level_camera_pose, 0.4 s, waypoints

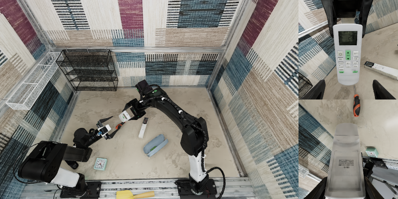R -128 657 433, -74 67 -8, 55 53 -64, 54. L -210 719 414, 78 -1 63, 54 53 -65, 76. Camera 890, -1 77 64, 100 1 0
R468664358426567492555553436054 L448680354578499563554553435076

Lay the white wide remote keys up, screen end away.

R468664358426567492555553436036 L458679363577500563554553435076
